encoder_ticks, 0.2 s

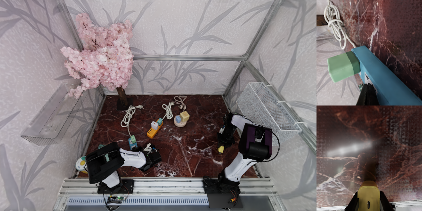R joints -15 104 65 -70 0 1, 226 -366 39, -31 7 -95, -27 -96 1, 27. L joints -61 90 30 -35 -60 -3, 212 217 40, 73 45 -51, -46 -22 -86, 0. Camera -122 64 890, 64 0 -77, 0 -100 0
1877,3229,2785,1257,2054,2061,27,1351,3071,2384,1652,1368,2010,0

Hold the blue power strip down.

1877,3242,2784,1240,2047,2052,0,1356,3076,2362,1681,1457,2017,0
